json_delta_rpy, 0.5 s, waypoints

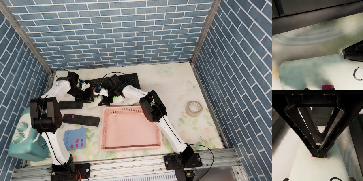R 412 165 48, -9 86 -51, 100 10 -1, 65. L 408 220 58, 5 -42 -90, -6 -91 42, 23. Camera -119 -46 904, 57 -4 -82, -9 -100 -1

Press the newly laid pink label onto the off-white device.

{"right": {"position": {"x": 0.0, "y": -0.2, "z": 0.0}, "grip": 0.63}, "left": {"position": {"x": -4.0, "y": 20.4, "z": 40.3}, "rotation": {"roll": 0.2, "pitch": 0.3, "yaw": 0.3}, "grip": 0.26}}
